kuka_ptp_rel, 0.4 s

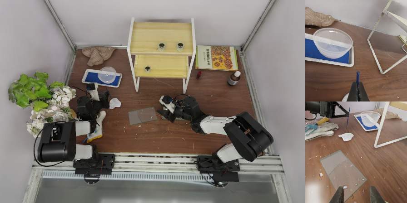R joints 38 86 24 39 -26 -11, 254 -22 99, 39 84 -37, 91 -42 1, 38. L joints 4 79 12 47 21 -13, 342 269 96, 90 -30 -32, -20 -93 32, 2. Camera -146 -8 949, 46 3 -89, 2 -100 -2

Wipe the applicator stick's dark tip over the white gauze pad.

R: PTP_REL {A1 4.53, A2 7.80, A3 10.39, A4 -4.24, A5 2.98, A6 0.33}
R: GRIP(36.5)
L: GRIP(0.0)
